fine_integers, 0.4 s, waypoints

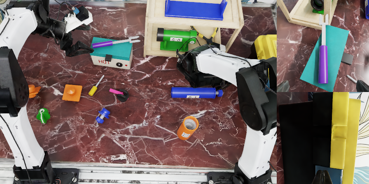R 338 -321 130, 28 -93 -24, 2 -25 97, 0. L 445 197 143, 17 -75 -64, -97 -22 0, 93. Camera -49 19 822, 41 0 -91, 2 -100 1
33762,-32134,12995,18083,2157,2443,0,44525,19711,14286,19139,-15250,8948,9340

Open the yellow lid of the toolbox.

33884,-34230,12164,17384,3177,3406,0,44501,19710,14281,19139,-15246,8941,9340
